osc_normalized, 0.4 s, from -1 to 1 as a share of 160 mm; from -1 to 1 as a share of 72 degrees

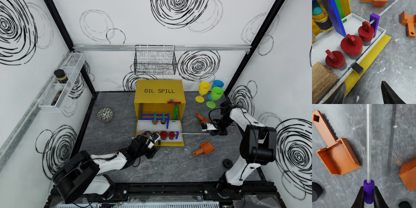R 310 -320 83, -1 16 -99, 100 -2 -1, 15. L 236 53 78, 51 -64 -58, -78 -62 0, 55. Camera -119 63 901, 64 -2 -77, -1 -100 1

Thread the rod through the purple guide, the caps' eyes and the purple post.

[0.001, 0.067, 0.000, 0.000, 0.000, 0.000, 0.72, 0.000, 0.000, 0.000, 0.000, 0.000, 0.000, -0.19]
